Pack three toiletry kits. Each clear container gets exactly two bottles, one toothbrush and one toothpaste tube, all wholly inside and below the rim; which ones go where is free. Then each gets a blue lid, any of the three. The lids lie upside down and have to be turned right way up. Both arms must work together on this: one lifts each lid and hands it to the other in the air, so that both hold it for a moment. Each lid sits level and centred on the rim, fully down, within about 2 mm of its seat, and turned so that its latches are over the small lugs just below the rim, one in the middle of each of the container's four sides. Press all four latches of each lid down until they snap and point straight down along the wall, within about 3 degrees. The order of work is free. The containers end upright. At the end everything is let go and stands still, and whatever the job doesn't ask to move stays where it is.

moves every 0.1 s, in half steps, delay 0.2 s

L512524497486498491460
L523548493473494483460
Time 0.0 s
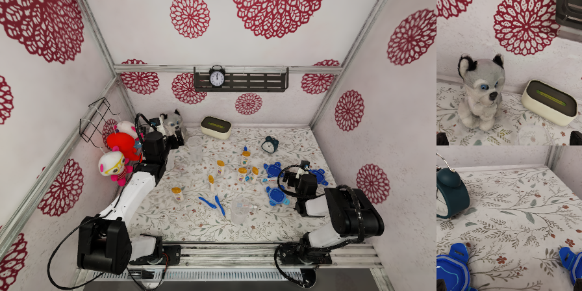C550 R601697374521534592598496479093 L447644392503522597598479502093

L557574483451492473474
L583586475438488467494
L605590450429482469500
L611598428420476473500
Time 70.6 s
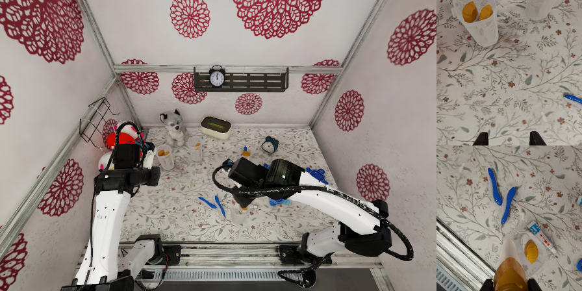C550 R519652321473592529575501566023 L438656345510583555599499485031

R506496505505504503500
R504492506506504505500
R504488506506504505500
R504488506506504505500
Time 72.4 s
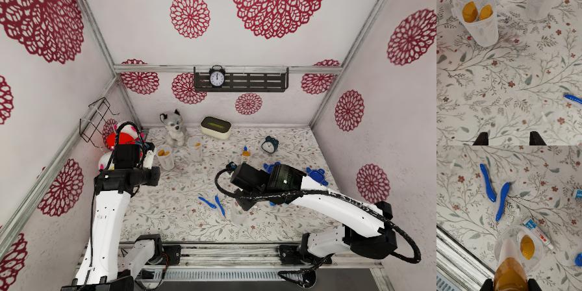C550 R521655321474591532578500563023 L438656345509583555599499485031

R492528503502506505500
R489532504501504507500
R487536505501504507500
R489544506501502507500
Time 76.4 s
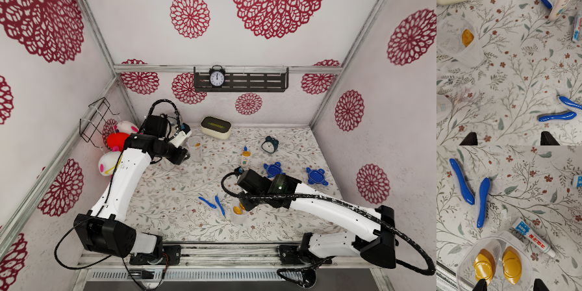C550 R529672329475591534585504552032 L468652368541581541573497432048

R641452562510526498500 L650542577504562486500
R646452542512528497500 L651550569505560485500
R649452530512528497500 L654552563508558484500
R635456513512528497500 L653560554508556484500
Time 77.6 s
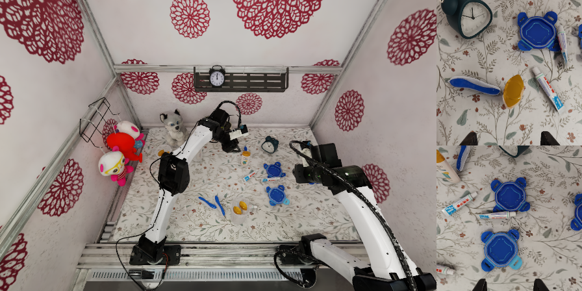C550 R581656347497583556600500506032 L527678396567574508512499401048

R497494496 L509512491495506497500
R496494498 L507512490493506497500
R498496499 L507512490493506497500
L507512490495506497500
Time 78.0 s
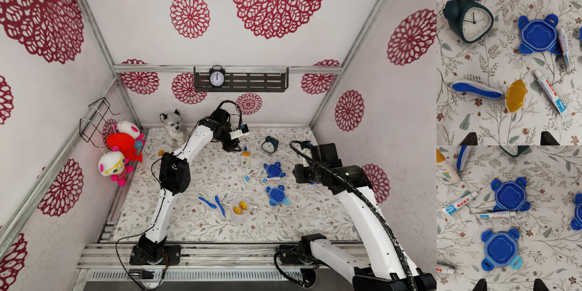C550 R581656346496583556600500506032 L529677397568573508511501401048

L503512493494504499500
L503508495
L500504496
L500502496
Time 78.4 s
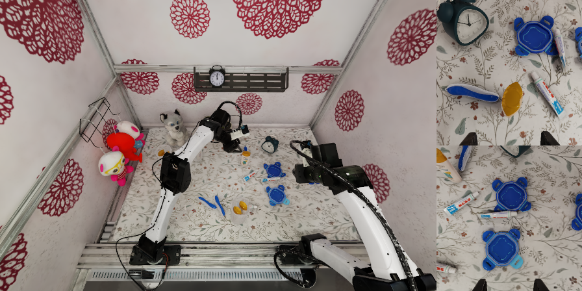C550 R581656346496583556600501507032 L530678396569572505508499400048

hold
hold
hold
L505500509503494499500
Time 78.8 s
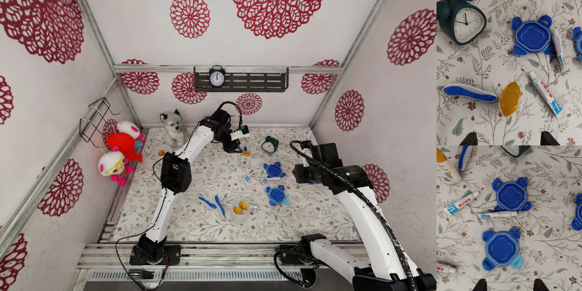C550 R581656346496583556600500507032 L530679396569572504508498400048

L511500519506488496500
L523510522508480497500
L530514525509474495500
L536510521511470496500
L537498520513470495500
L534488518514476493500
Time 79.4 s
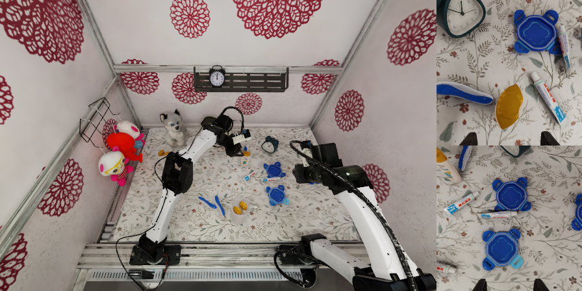C550 R581656346496583556600500507032 L533688396568573505513494401048

L528482520514480493500
L521478521513486495500
L514478522512490497500
L509480519512492499500
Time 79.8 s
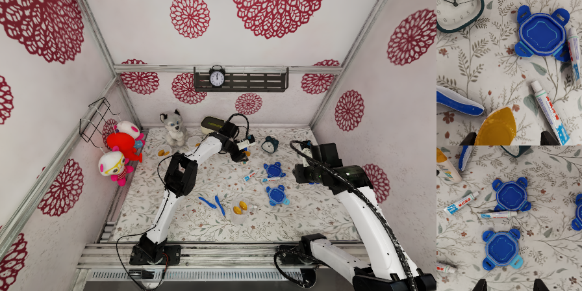C550 R581656346496583556600500507032 L538694394567574509520494402048

L507484519510494498500
L504482520510494498500
L503484521510492498500
L501484521508492497500
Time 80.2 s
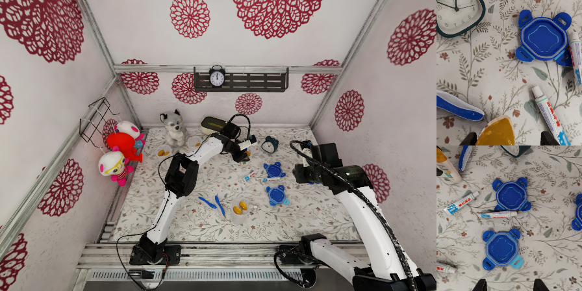C550 R581656346496583556600500507032 L540694394567573511521495402048

L502484519508494497500
L500484518507494499500
L500486518507494499500
L501486516507494499500
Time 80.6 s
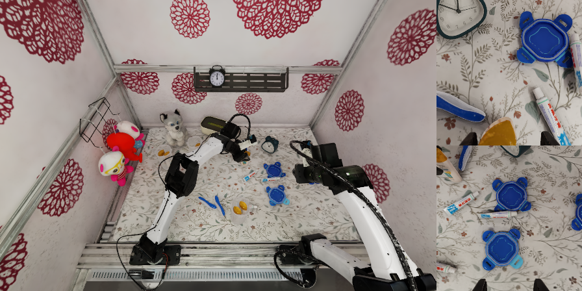C550 R581656346496583556600500507032 L540694394568573511521495402048

L500486513507496499500
L500488509
L500490504
L501490503
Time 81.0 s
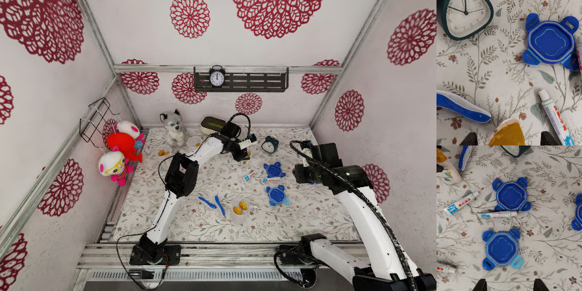C550 R581656346496583556600500507032 L540693396567573514523498403048

L500490500
L500492500
L501494498
L499496497
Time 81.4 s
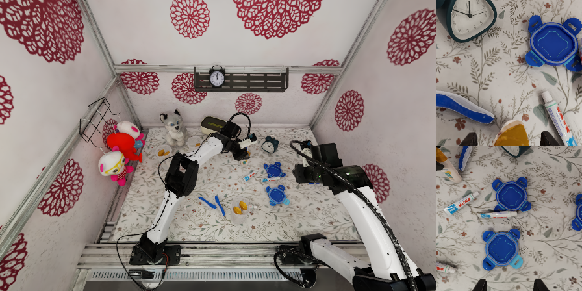C550 R581656346496583556600500507032 L540693397567572516524499403048

L499496497
L499496497
L501496498
L501496498
L499496497
L499496497
L501496498
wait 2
L499498497500500500495
L499498497498500499495
L499500497498500499492
L499504497498500499492
L499506497497500501492
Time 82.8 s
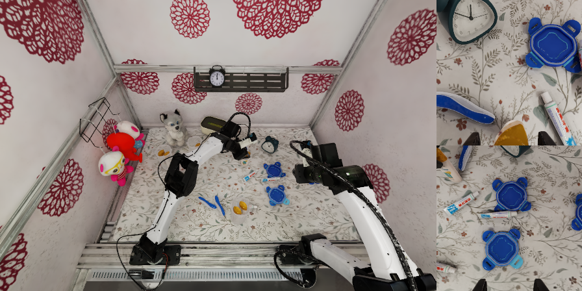C550 R581656346496583556600500507032 L541692397568572516524499403043

L499506497497500501492
L499506497497500501492
L499506497497500501492
L499506497497500501492
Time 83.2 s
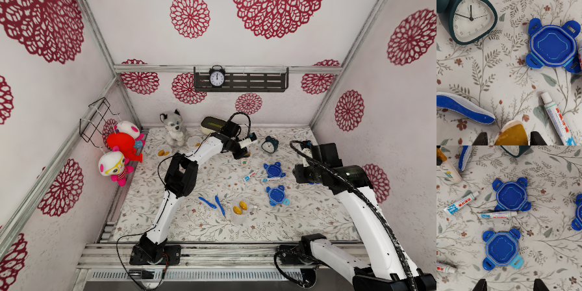C550 R581656346496583556600500507032 L541691397568572516524499403032

L499506497497500501492
L500506500497500501492
L499506497497500501495
L500504500498500499495
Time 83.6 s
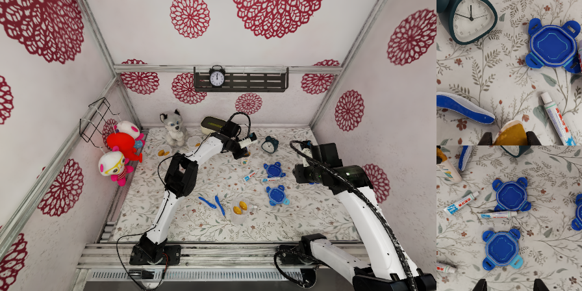C550 R581656346496583556600500507032 L541691397568572516524499403025

L500504500498500499506
L500504500
L500504500
L501504498
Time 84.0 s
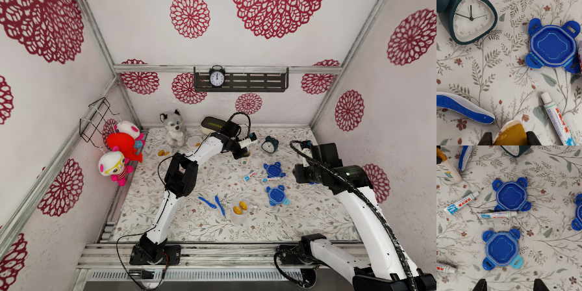C550 R581656346496583556600500507032 L541691397568572516524499403025

L501504498
L500504500
L500504500
L500504500
L500504500
L499504502
L499504502
L500504500
L500504500
L500504500
hold
L498504499
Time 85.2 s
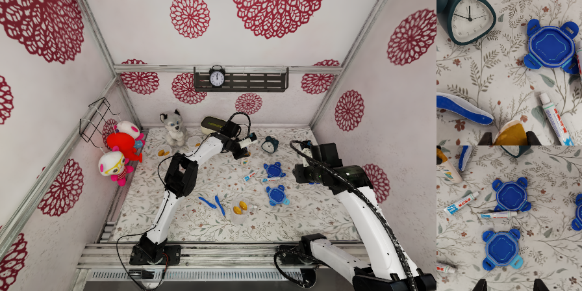C550 R581656346496583556600500507032 L541691397568572515524498403025

L498504499
L498504499
L498504499
L496504498
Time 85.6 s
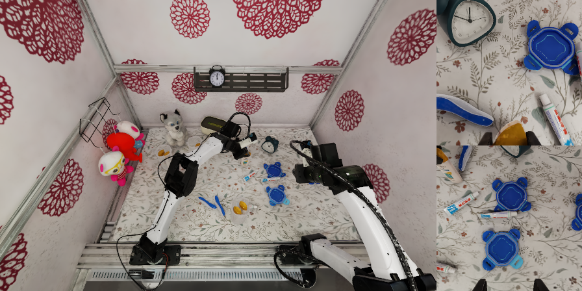C550 R581656346496583556600500507032 L541691397569571515524498403025

L496504500
L496504498
L498504499
L498504499
L496504500
L495500497497500505500
L492494494495498506500
L486480498495496506500
L481464507497492505500
L473446520500484504506
L467428533504478502500
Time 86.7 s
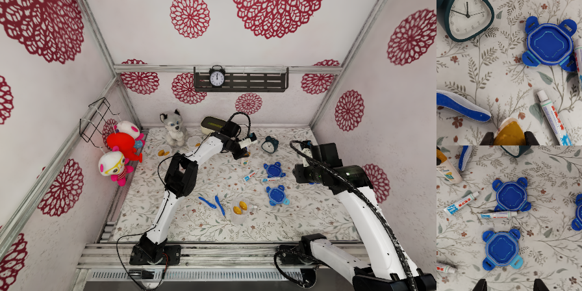C550 R581656346496583556600500507032 L540692396567573514524497403023

L449412553508468497500
L433396568513460495500
L410374575516450494500
L395358577519442493500
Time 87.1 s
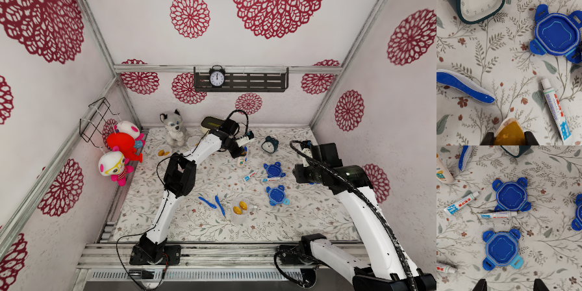C550 R581656346496583556600500507032 L534690398561578516534493406022

L379344574521436492500
L368342570521432492500
L357350559519428491500
L352356552520428490500
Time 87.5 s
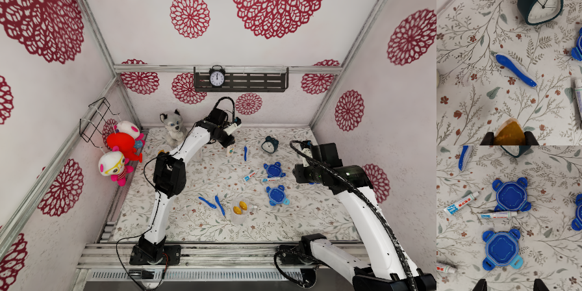C550 R581656346496583556600500507032 L517675408554577536558497419022

L349368539518428491500
L349380531518430491500
L356406521512432493500
L359430513510436493500
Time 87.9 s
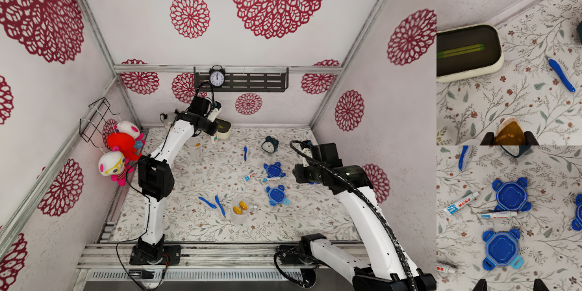C550 R581656346496583556600500507032 L497660414541574554580500440022

L381458508507446494500
L397474503508454497500
L429480504510468498500
L455478507512478497500
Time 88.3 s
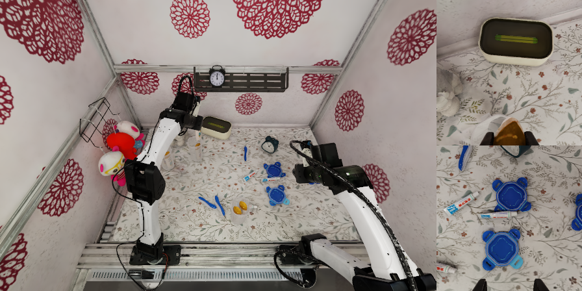C550 R581656346496583556600500507032 L474654415521574563595498470022

L476468513517488497500
L487462514520492496500
L490450517521494497500
L492440521524496496500
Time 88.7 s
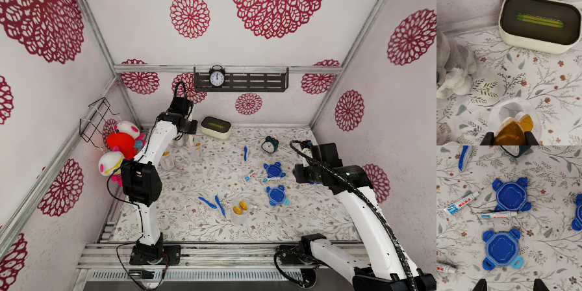C550 R581656346496583556600500507032 L467661412514579560598498479022

L492436523524496496500
L492436521524496496500
L492438521521496497500
L492440521521496497500
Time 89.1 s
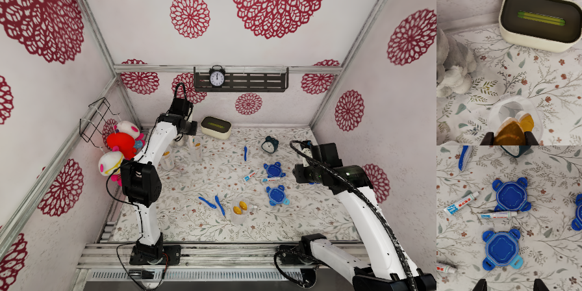C550 R581656346496583556600500507032 L467662412514579560598498479022

L493446519520496496500
L497454516517496497500
L499466513512498499500
L501482507507500499500
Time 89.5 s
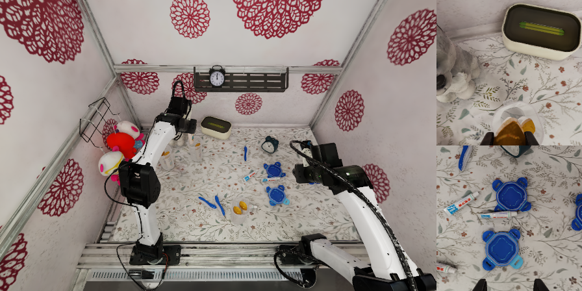C550 R581656346496583556600500507032 L466657414514575565598498480022

L501498503
L503508499
L502510496
L502510496
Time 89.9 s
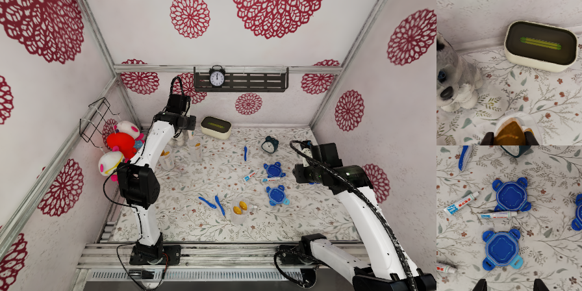C550 R581656346496583556600500507032 L466653415514571569598499481022

L500510496
L502510496
L502510496
L501508498
L501506498
L501506498
L501506498
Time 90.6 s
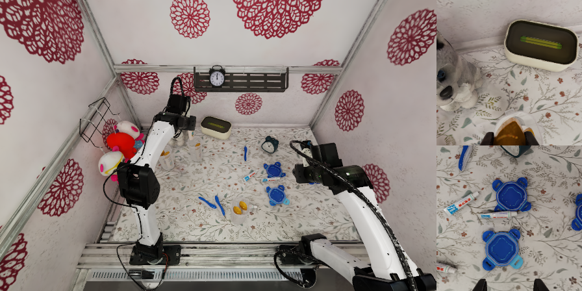C550 R581656346496583556600500507032 L466653415514571569598499481022

L501504498
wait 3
L503500499500506500500
L508500497500512500500
L510500498500518500500
L508498497500524500500
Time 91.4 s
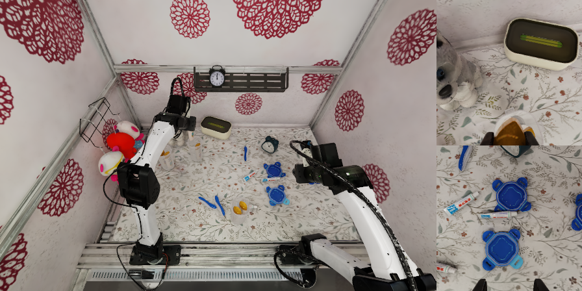C550 R581656346496583556600500507032 L466654415515572568598499480022

L505498498500522500500
L503498499502520501500
L504504502504514502500
L502508505504508500500
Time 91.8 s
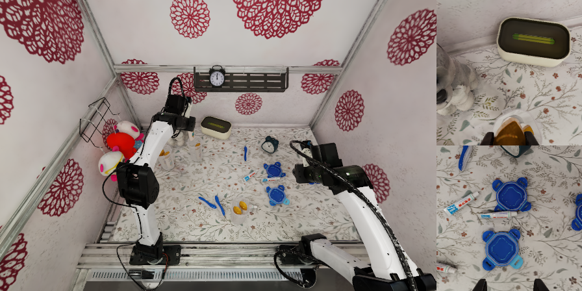C550 R581656346496583556600500507032 L467654415520572567596498472022

L503518508504506500500
L502518510507504499500
L503522512510502498500
L503524512512502499500
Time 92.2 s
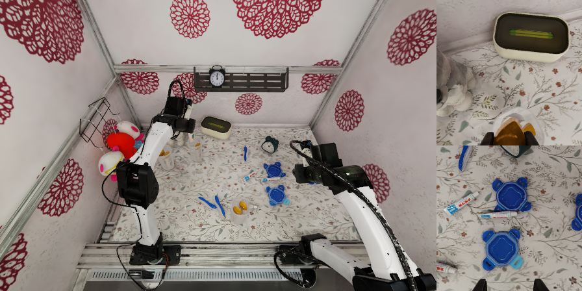C550 R581656346496583556600500507032 L467658415522573565595499469022

L505526513512502499500
L506528516513502500500
L506532516513502500500
L506536516514502502500
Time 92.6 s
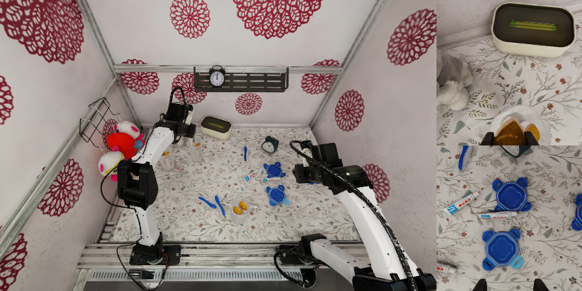C550 R581656346496583556600500507032 L467666414522573565595499469022

L505540513514502502500
L505542513514502504500
L502538510512502503500
L502534510509502504500
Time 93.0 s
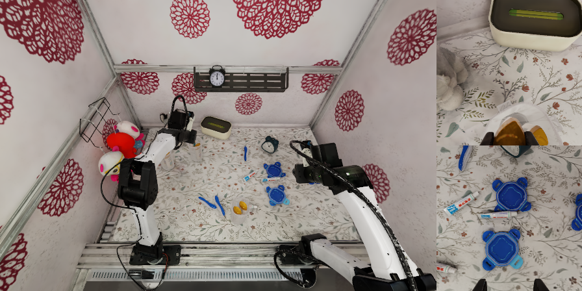C550 R581656346496583556600500507032 L467676414522572565595499469022

L503526508505502503500
L504524506
L504518506
L504514506
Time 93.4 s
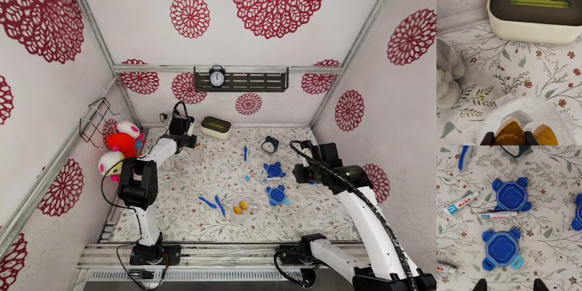C550 R581656346496583556600500507032 L466682414522572566595500468022

L504508506
L504506506
L504508506
L502508505
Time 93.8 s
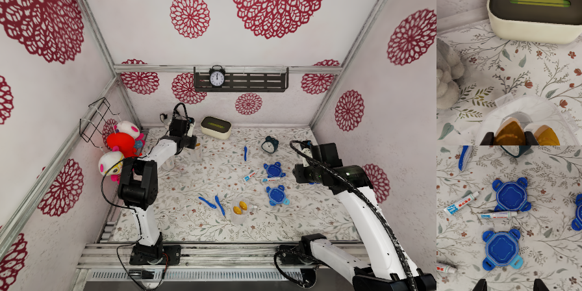C550 R581656346496583556600500507032 L466683414522571567595500468022

L503510504
L504510502
L502512501
L502512501
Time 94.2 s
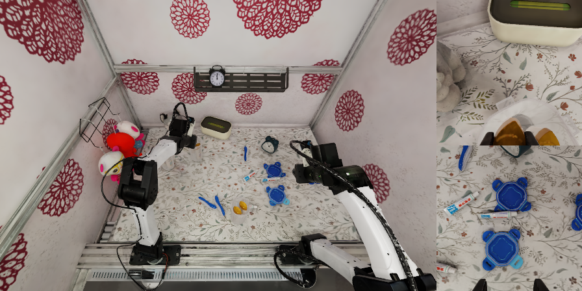C550 R581656346496583556600500507032 L466682414522570568595501468022

L502512501
L500512500
L500508500
hold
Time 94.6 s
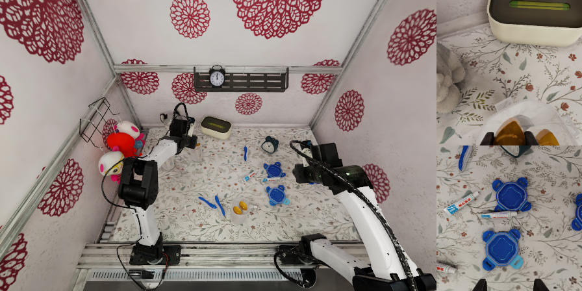C550 R581656346496583556600500507032 L467683414522570568595502468022

hold
hold
L500500500497500501514
L500500500497500501509
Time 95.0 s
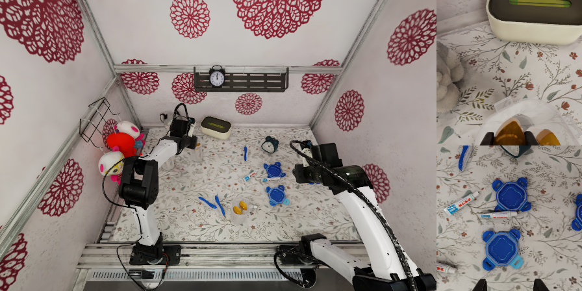C550 R581656346496583556600500507032 L467684414522571567595502468022

L501500498
L499502497
L498498495495500502500
L497496492493500501500
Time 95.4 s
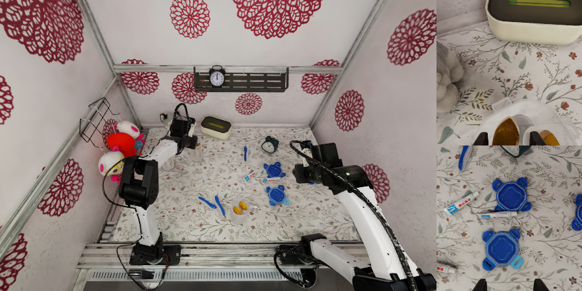C550 R581656346496583556600500507032 L467684414522571567595502468032

L495480491493498501500
L495466491493496501500
L506448501497492501500
L519438507503486499500
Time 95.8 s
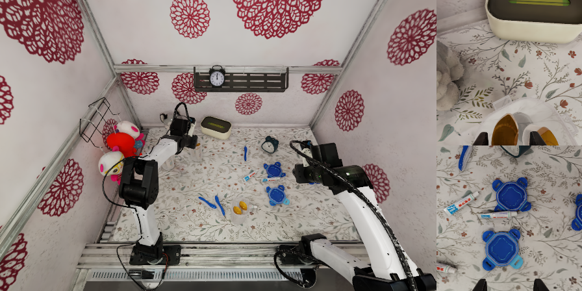C550 R581656346496583556600500507032 L467683414522572566595501468031

L558442514507482494500
L586458518508476493500
L619484514509474491500
L638508507508472488500
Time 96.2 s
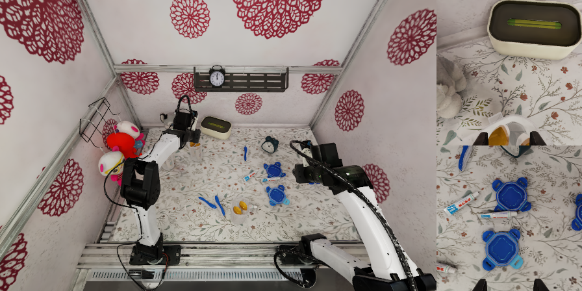C550 R581656346496583556600500507032 L473672416519569570596503471031

L642532494507472490500
L644536490508470488500
L635546480510470489500
L629552474510472489500
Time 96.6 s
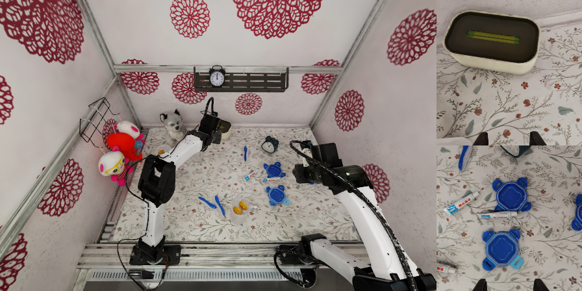C550 R581656346496583556600500507032 L499676415517567572597501477031

L620566461511474492500
L615576457511476492500
L599574454510480493500
L587568455509484495500
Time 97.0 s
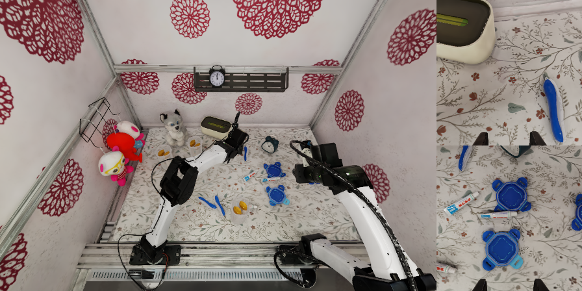C550 R581656346496583556600500507032 L524688408514565574598499483031

L559544468506488496500
L542526482506490496500
L513506500506490496500
L498494510505490498500
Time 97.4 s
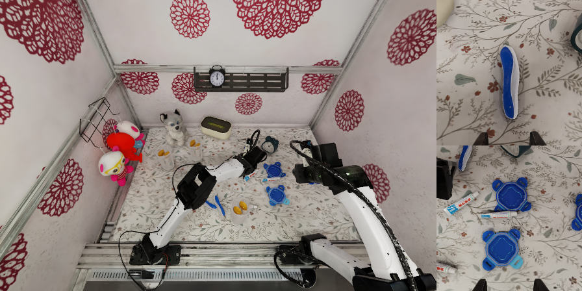C550 R581656346496583556600500507032 L540701398512565575599500483031

L491492509504492497500
L491494509504492497500
L492496507503494499500
L492498507503494499500
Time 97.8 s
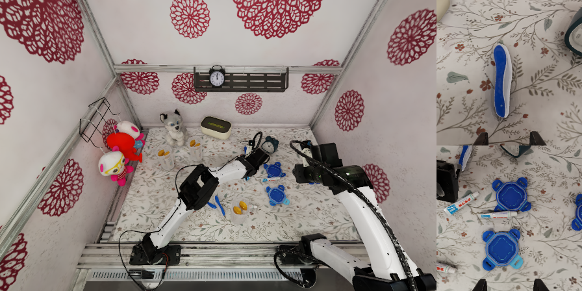C550 R581656346496583556600500507032 L543702397512564576599499485031

L493498506
L493498506
L496500505
L496500503
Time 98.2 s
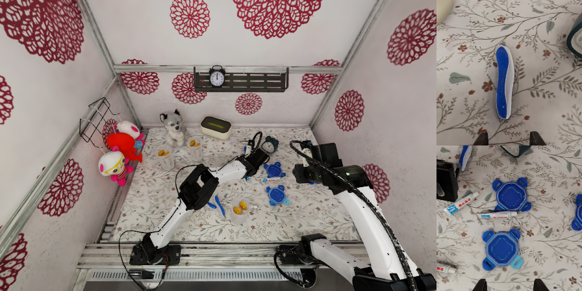C550 R581656346496583556600500507032 L542702397511563577599499486031

L496500503
hold
hold
hold
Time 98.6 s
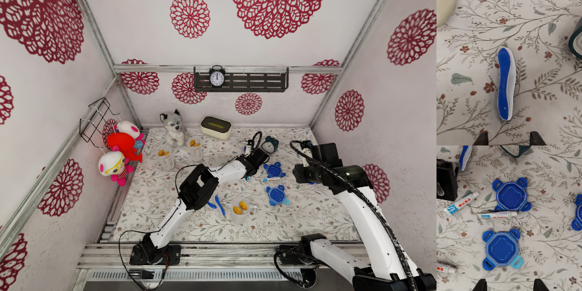C550 R581656346496583556600500507032 L542702398511563577599499487031

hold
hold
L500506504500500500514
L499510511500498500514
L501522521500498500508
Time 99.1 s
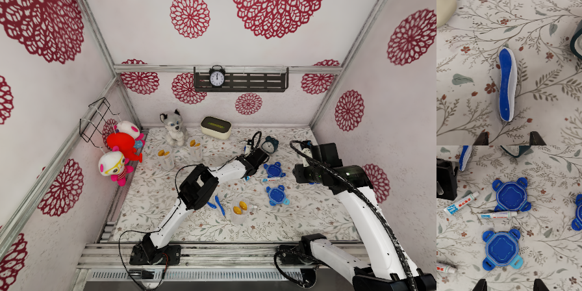C550 R581656346496583556600500507032 L542702398510563577599499488034

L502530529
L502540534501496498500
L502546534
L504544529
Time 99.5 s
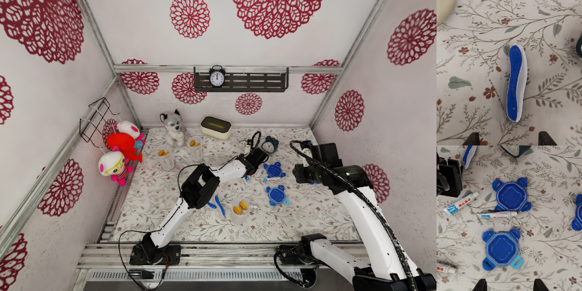C550 R581656346496583556600500507032 L542705401509563577599499489045

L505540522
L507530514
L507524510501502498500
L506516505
